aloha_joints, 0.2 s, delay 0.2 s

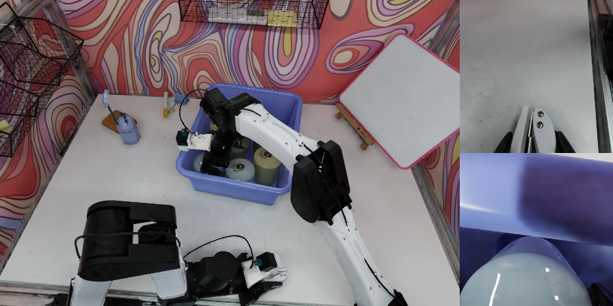R joints 41 143 136 -68 -16 -45, 380 85 71, 1 36 -93, 100 -4 0, 94. L joints -76 116 25 69 -2 1, 104 -97 12, 25 -89 -38, -96 -27 -1, 30. Camera -123 -3 736, 64 4 -77, 6 -100 0
[-1.331, 2.026, 0.434, 1.201, -0.029, 0.009, 0.33, 0.714, 2.504, 2.369, -1.192, -0.284, -0.789, 1.00]

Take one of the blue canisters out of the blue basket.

[-1.333, 2.021, 0.437, 1.176, -0.006, 0.009, 0.82, 0.715, 2.507, 2.379, -1.203, -0.283, -0.789, 0.72]
